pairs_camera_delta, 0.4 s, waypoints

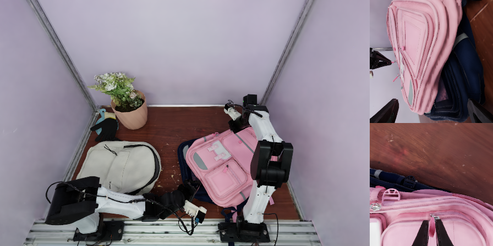R 253 25 926, -18 27 94, 87 -40 29, 7. L 43 296 767, 68 -12 72, -31 84 44, 84. Camera 876, -1 -64 -77

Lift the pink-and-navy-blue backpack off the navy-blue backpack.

R: position x=+3 y=-1 z=+0 rotation rx=+0.1 ry=+0.7 rz=+0.7 grip=-7 | L: position x=-12 y=+1 z=+0 rotation rx=+6.8 ry=+3.3 rz=-3.6 grip=+1
